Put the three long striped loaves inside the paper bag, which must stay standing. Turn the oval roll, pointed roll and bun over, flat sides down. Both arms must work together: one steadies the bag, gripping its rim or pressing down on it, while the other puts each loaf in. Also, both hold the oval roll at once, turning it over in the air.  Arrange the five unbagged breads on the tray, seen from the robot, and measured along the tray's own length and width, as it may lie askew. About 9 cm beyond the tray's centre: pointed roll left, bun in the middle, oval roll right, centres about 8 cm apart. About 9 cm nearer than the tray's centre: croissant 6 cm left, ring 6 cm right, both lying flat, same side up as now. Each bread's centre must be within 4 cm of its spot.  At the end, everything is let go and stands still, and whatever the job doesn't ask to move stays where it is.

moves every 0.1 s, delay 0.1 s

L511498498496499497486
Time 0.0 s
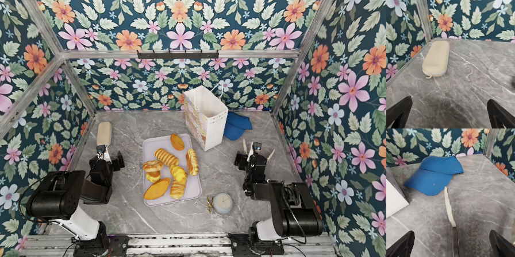C551 R569698382514539591598507482094 L398699377477532592597504524095

L521496496491498495486
L532491493487497492492
L536486493484494490500
L526495492483492492500
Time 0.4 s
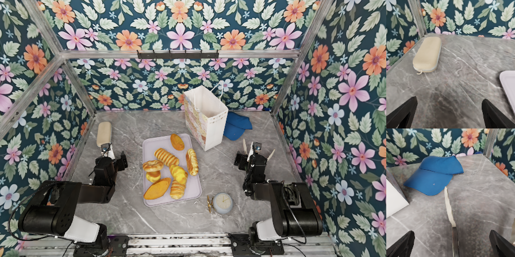C551 R569698382514539591598507482094 L407696377481539590598500521082

L524505486478491492500
L524511481475490492500
L522506482479491493500
L524498483481491493500
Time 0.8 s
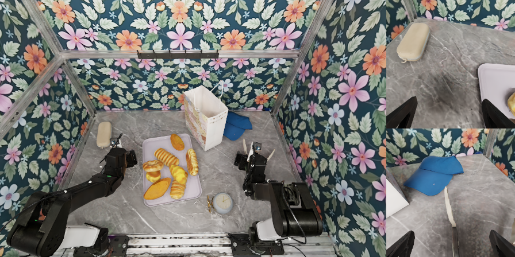C551 R569698382514539591598507482094 L419695376483555582597495523082

L524497481480490493500
L522496483482491494500
L524498483481491494500
L524502480478491494500
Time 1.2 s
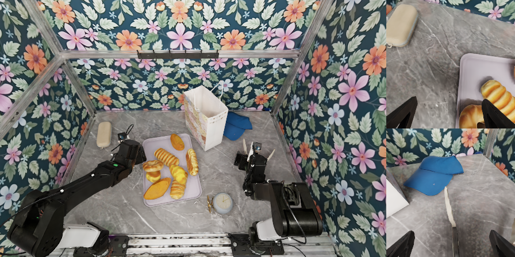C551 R569698382514539591598507482094 L431691374487568572595489528082

L521503481480492495500
L526499480480493494500
L529499478478493493500
L527499480480494494500
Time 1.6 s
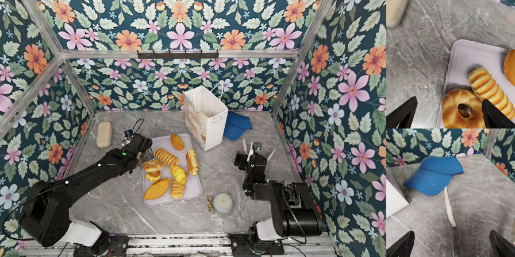C551 R569698382514539591598507482094 L440690372489580559593487535082

L529498478479494493500
L529499475477494493500
L526499478480495495500
L529498477479495494500
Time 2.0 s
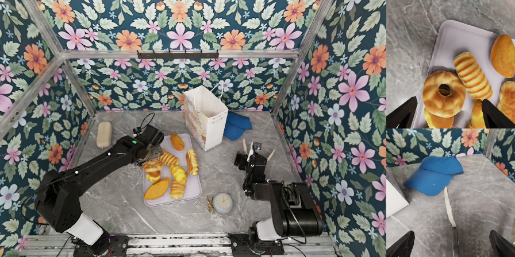C551 R569698382514539591598507482094 L452687370496589545590484540082

L529498474477495494500
L526497477479495495500
L529499475478495494500
L530501472476495494500
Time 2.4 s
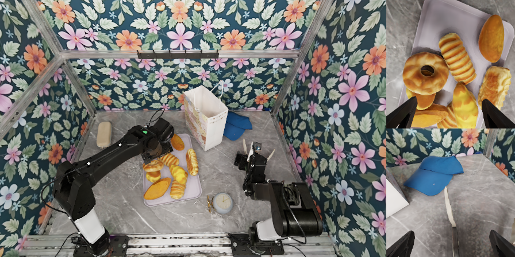C551 R569698382514539591598507482094 L463685367503595530587483545082

L526502475479496495500
L524504475480496495500
L519506475481496496500
L519505478482497497500
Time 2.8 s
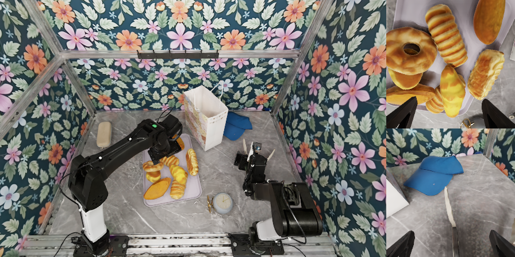C551 R569698382514539591598507482094 L474686364511598515585483551082

L517505480484497498500
L511504482486498499500
L507504482488498500500
L505504484489498500500
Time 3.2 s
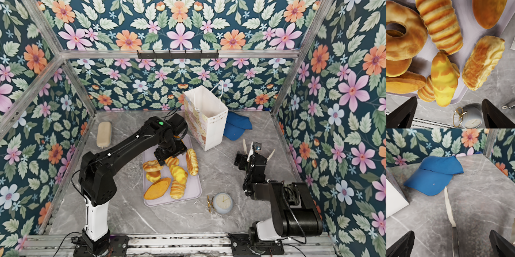C551 R569698382514539591598507482094 L480687362516599505583484554082

L505504485490499500500
L506504486490499501500
L506504487491499501500
L506504487491499501500
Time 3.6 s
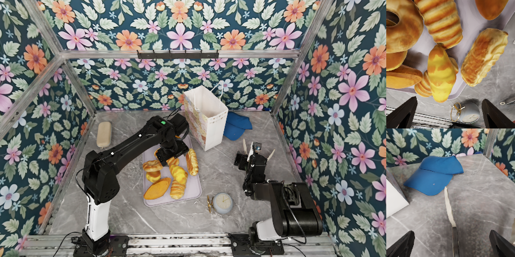C551 R569698382514539591598507482094 L483688361519598500582484556082

L502503487492499502500
L499502488493499502500
L497501489494499503500
L497501489495499503500
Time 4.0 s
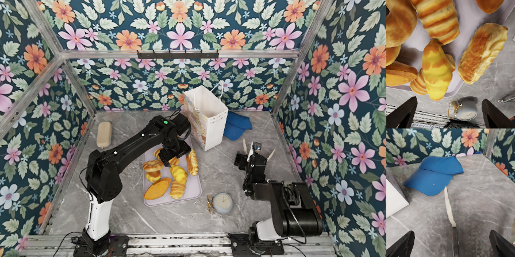C551 R569698382514539591598507482094 L485689361520598498581484556082

L496501489495499503500
L496501490495500503500
L496501491496500503500
L497501494497500502500
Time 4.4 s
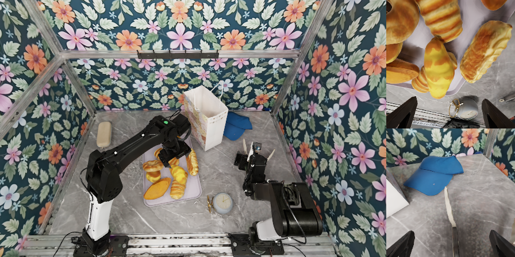C551 R569698382514539591598507482094 L485689359520598496581486557082

L498501496
L499501498
hold
hold
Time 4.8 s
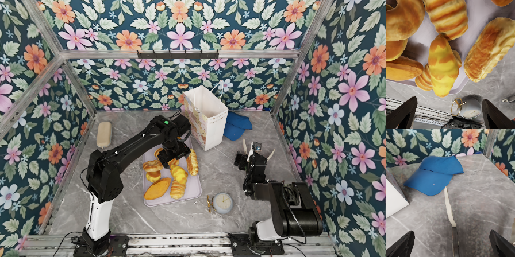C551 R569698382514539591598507482094 L484689358518598493581489557082

hold
L499514500498501503500
L498527500495502506500
L498526500495502505500
L497528499496502505500
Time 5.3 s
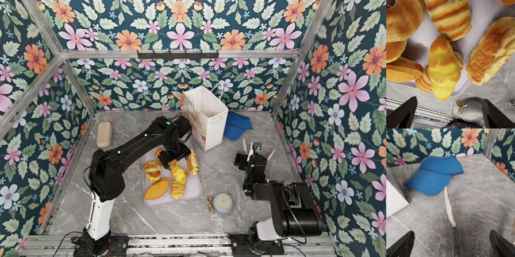C551 R569698382514539591598507482094 L484693358515598490581493558082

L497523499497502504500
L497523498498503504500
L497526498497503504500
L496522497498503504500
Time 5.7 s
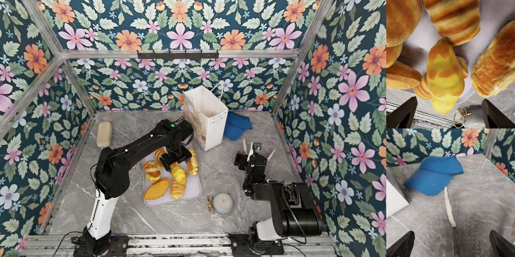C551 R569698382514539591598507482094 L484699358512598486582498558082

L496518498499502503500
L496515498499502502500
L496515498500502502500
L497516498499502502500
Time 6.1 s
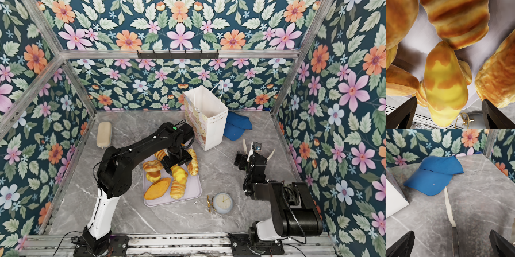C551 R569698382514539591598507482094 L484704357511598485582500557082

L497517498499502503500
L497516498499502503500
L496514497499502503500
L495511498
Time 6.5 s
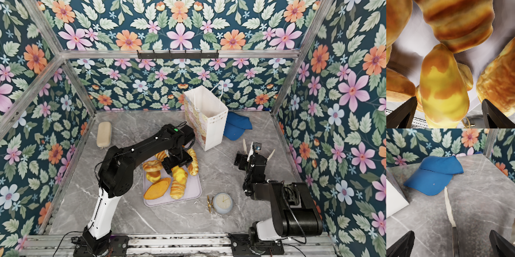C551 R569698382514539591598507482094 L484707357510598484582501557082

L495508498
L495507498
L495507498
L494507498
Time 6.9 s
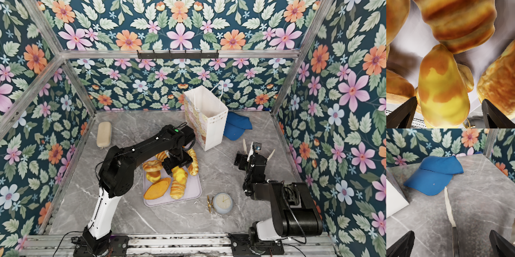C551 R569698382514539591598507482094 L484707357510598484582501557082

L495506499
L497504500
L498502501
hold
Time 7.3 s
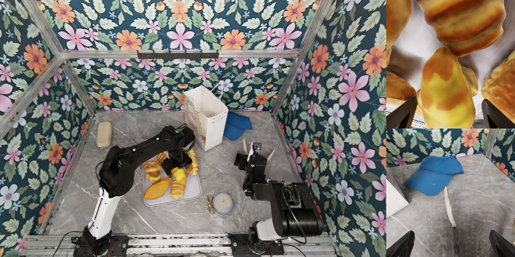C551 R569698382514539591598507482094 L483709356508598483583503556082

hold
hold
hold
R500500500500500500495 L500500500500499500495
R500500500500500500495 L500500500500499499495
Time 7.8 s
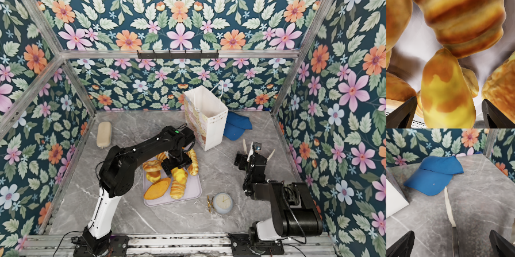C551 R569698382514539591598507482093 L483709357507598483583503555081

R500500500500500500490 L500500500500499499490
R500500500500500500490 L500499500500500499490
R500500500500500500492 L501497501500500499490
L501497501500500499490
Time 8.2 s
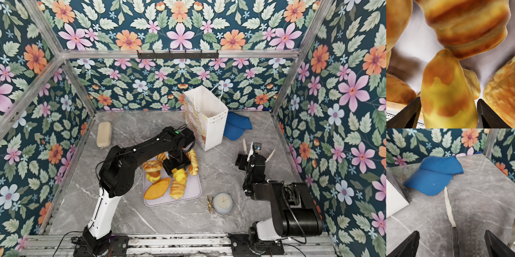C551 R569698382514539591598507482081 L483710356507598483583504555068

L501497501500499499490
L501497500500500499490
L501497500500500499490
L501497500500500499490
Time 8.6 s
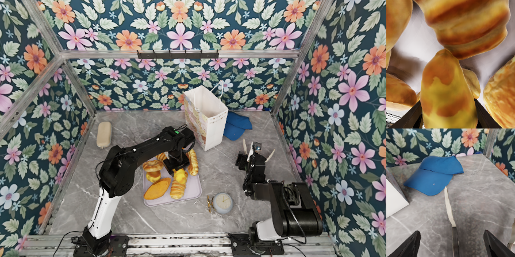C551 R569698382514539591598507482079 L483710356507598483583504555054

L501497500500500499490
L501497500500500499490
L501497500500500499495
L501497500501500500495
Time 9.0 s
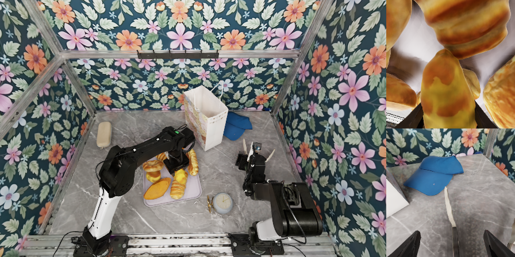C551 R569698382514539591598507482079 L483710356507598483583504555050

R492489493498497499500 L501484501503500498495
R483479487496493498500 L501471502505500496505
R468464480493488497500 L495454503508500494500
R456456478490483496500 L490439504511500492500
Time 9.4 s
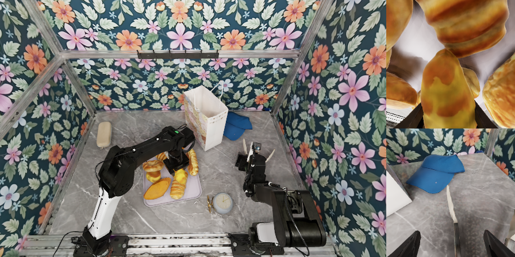C551 R567695379512540591599506485079 L483708356508598483583502555050

R452471481486483495500 L479445503511500493500
R455492483482485494500 L468460503509500497500
R458511484480486492500 L459479501507500501500
R474515486483491493500 L467494500504500503500
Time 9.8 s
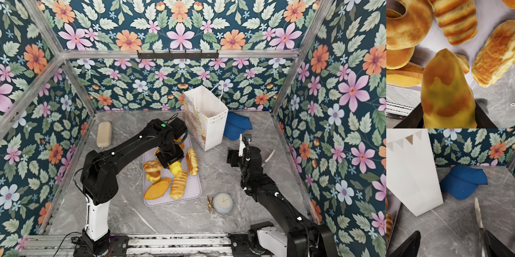C551 R549680376494544590600504504079 L478691357516598494583490555050

R475510494488493493500 L466500501504501504500
R472507501491493494500 L464499503506501504500
R463505506492492494500 L457498503507501504500
R472501506494494495500 L465496505507501503500
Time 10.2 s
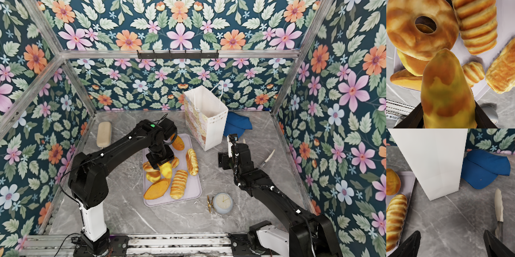C551 R537685374487557581599500516079 L467692355513599494583493556050

R473500508495495496500 L467495506508501503500
R471502509495494496500 L465498506508502504500
R463504511495492496500 L458500504507502505500
R471504508496494496500 L465499505507501504500
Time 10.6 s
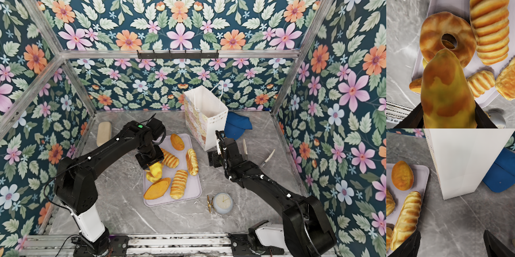C551 R526686377481562576597498526079 L456691355511599497582493556050

R471503508496494496500 L465498506507501504500
R468502509495494496500 L464499505507502504500
R461503511495492496500 L458500504507502505500
R470504508496493497500 L465499505507502505500
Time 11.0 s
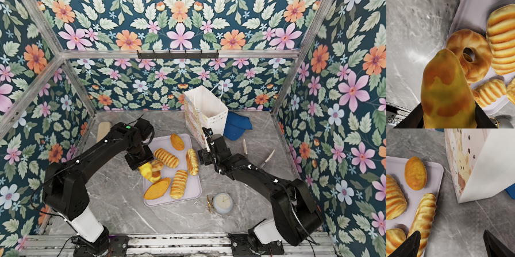C551 R514689380477567571594497534079 L445691355508600500582493557050

R471506506495493497500 L465499505507502505500
R468506506494492496500 L464500506507503505500
R458505508493489496500 L458502504507502506500
R466505505494490497500 L465501505507502505500
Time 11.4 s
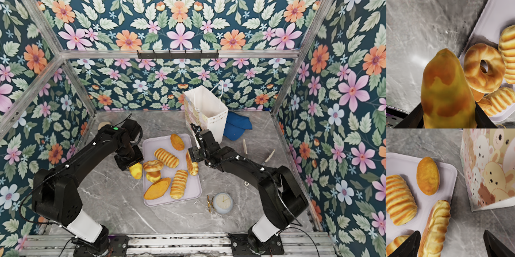C551 R503690383473571566591497541079 L434691355506600503582494557050

R468507503494490496500 L474509505507503505500
R467509503493490496500 L479517507506503504500
R458509505492488495500 L478524507505502504500
R467508502493490496500 L482518509506501504500
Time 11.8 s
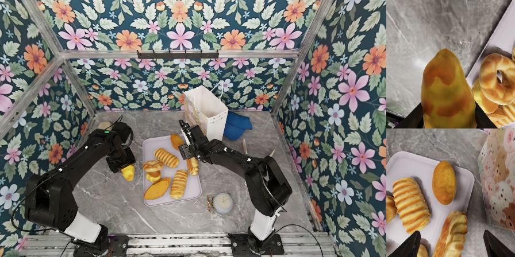C551 R491692386469574559587497549079 L426694354503600505583494556050

R468509501493490496500 L488519510506501503500
R468510500492490495500 L494521511507502503500
R460511504492488495500 L495527510506501503500
R469511500493490495500 L495521510505500503500
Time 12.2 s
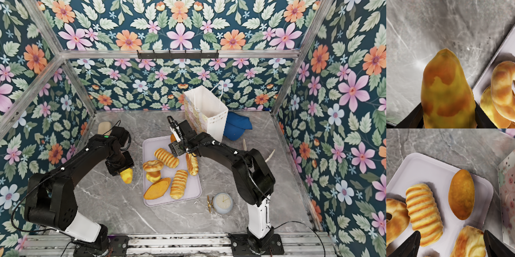C551 R479694389465578553582498557079 L423701354503600506583495555050

R471512497492489495500 L495523511505500503500
R473512497491490494500 L496525511504500502500
R470510500492490495500 L495529508503500503500
R474512497492490495500 L495526507502500503500
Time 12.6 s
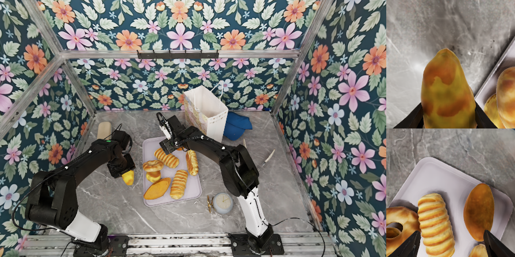C551 R467695392463581546577499564079 L423707355503600508583493555050

R483513492492492495500 L495520508503500503500
R487512492493493495500 L495517508503500502500
R490510493494494495500 L495517507503500503500
R490509494495494496500 L495518505502500503500
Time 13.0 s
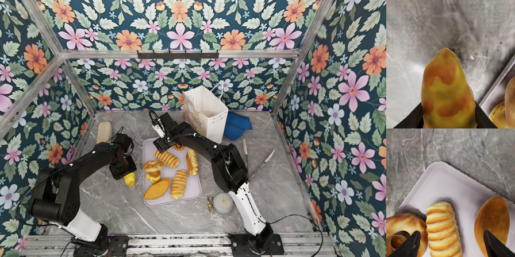C551 R460697393461583540573501569079 L423712356503600509583493555050

R491509493495495496500 L495517505502500503500
R492510493495495496500 L495516505502500503500
R492509493495495496500 L494515504502500503500
R492510493495495496500 L494515504501500503500
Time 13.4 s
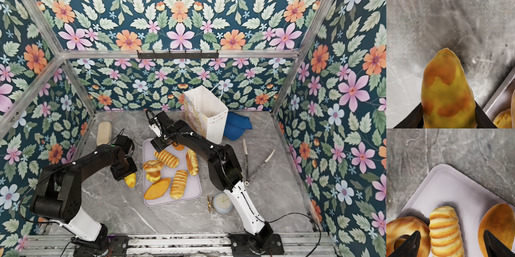C551 R457697394461584537571501571079 L423715356503600509583493555050

R494509492496496496500 L494513503501500503500
R497509491496496497500 L494511503501500503500
R500509491496497497500 L494508502501499503500
R500508493497497497500 L494508502501499503500
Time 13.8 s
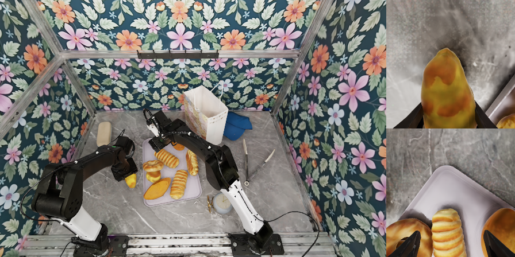C551 R455698393461585535569502572079 L423717357503600509584493554050

R500507494497498498500 L494507502501499503500
R500507494498498498500 L494508501501499503500
R500506494498498498500 L495506501
R500505496 L496504501
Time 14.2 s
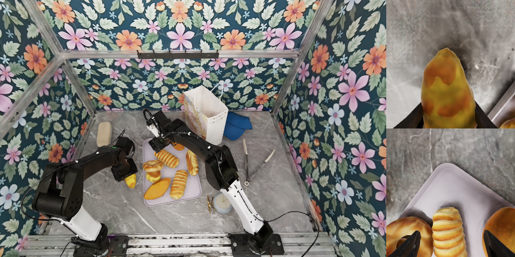C551 R455699393462586534568502573079 L423718357502600510584493555050

R500505497 L498501502
R500503499
hold
R499497501
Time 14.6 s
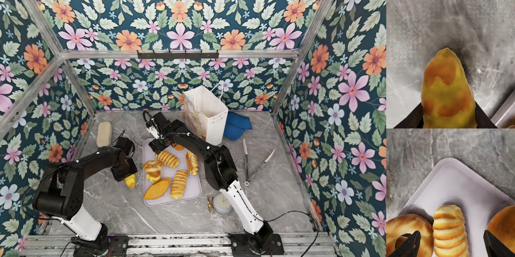C551 R455701391463587532567502574079 L422718357500599511583494555049

R499497501
R500497501
R500497501
R500497501
R500497501
R500498501
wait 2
L500500499499500500521
L500500499499500500521
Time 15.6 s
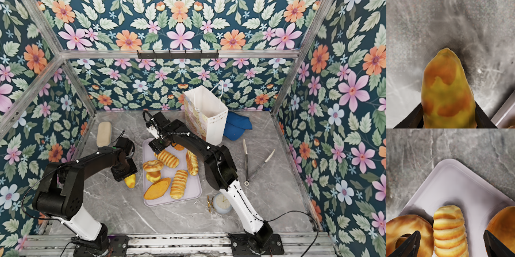C551 R455701392463587532567502574079 L422718357500599511583494555053

L500500499499500500514
hold
hold
hold
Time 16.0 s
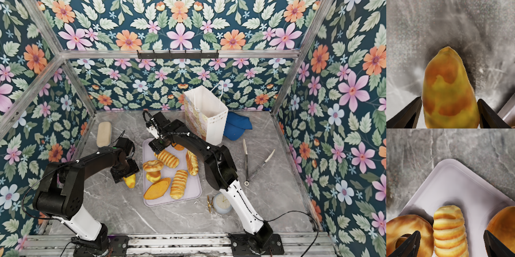C551 R455701392463587532567502574079 L422719357500600510583495555070

R497511498499499498500 L501485499
R495524496497498496500 L502471497
R493535497496498495500 L502456502502501497500
R492545497495498493500 L502445508505501495500
